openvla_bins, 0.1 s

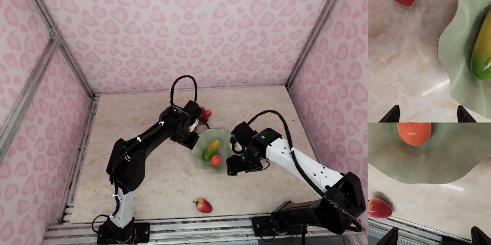R 217 193 863, -15 58 80, 95 -13 27, 78. L 8 91 962, 11 45 88, 87 38 -31, 61. Camera 949, -3 -57 -82

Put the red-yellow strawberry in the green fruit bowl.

111 140 121 128 114 109 214 118 127 128 128 127 126 255
